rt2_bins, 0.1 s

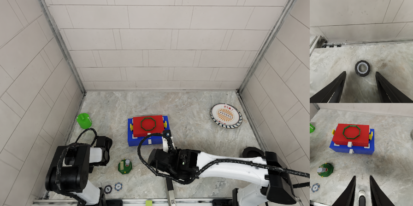R 202 7 172, 70 12 -71, 18 -98 0, 29. L 202 452 26, 7 83 -55, 100 -9 -1, 67. Camera -122 66 886, 65 -1 -76, -1 -100 1

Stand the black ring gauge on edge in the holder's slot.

0 128 128 128 128 128 128 176 128 130 127 128 129 127 63
